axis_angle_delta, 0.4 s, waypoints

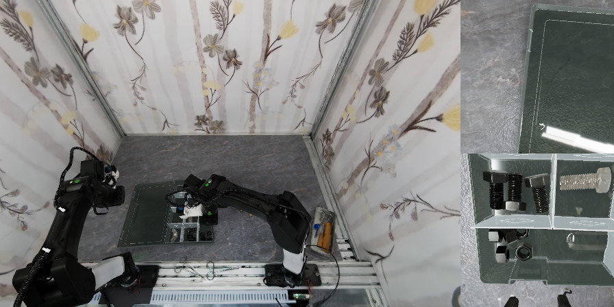R 174 18 113, -5 17 -98, 100 4 -4, 25. L 238 365 162, 32 5 -95, 16 -99 0, 20. Camera -130 -74 887, 64 0 -77, -1 -100 0

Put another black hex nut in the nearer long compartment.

right position: 15.2 -8.3 -1.2; rotation: -0.15 -0.19 0.97 8.0; gripper: 2.5
left position: 0.0 0.0 0.0; gripper: 2.0
